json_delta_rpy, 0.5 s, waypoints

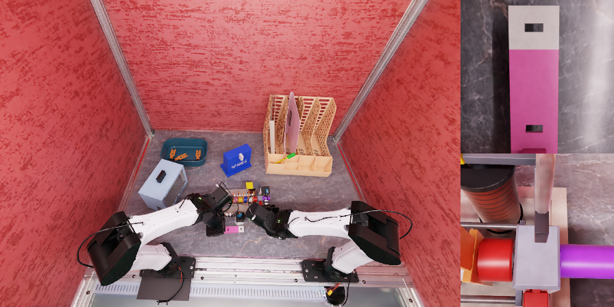R 232 -62 58, 72 5 -69, 8 -100 2, 30. L 135 107 62, 1 -33 -94, -100 -8 1, 13. Camera -135 86 872, 63 0 -77, 2 -100 2

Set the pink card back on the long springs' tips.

{"right": {"position": {"x": -19.1, "y": -46.8, "z": 33.2}, "rotation": {"roll": -0.8, "pitch": 4.6, "yaw": 8.9}, "grip": 0.28}, "left": {"grip": 0.00}}
